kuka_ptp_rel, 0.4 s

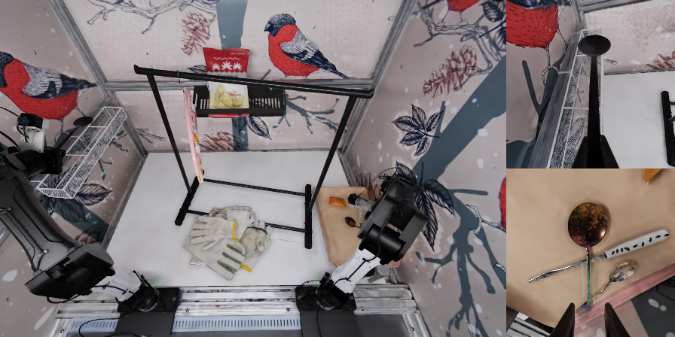R joints -41 105 78 -62 3 -91, 251 -532 88, -1 -4 -100, 76 -65 2, 29. L joints 47 86 117 -68 31 34, 305 502 444, 84 16 -51, 6 -98 -20, 10. Camera -128 -58 873, 65 0 -76, -1 -100 -1

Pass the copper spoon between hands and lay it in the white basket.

R: PTP_REL {A1 0.05, A2 0.25, A3 0.35, A4 -0.35, A5 0.09, A6 -0.08}
R: GRIP(29.8)
L: PTP_REL {A1 2.46, A2 7.21, A3 6.69, A4 -2.63, A5 1.07, A6 2.70}
L: GRIP(0.0)
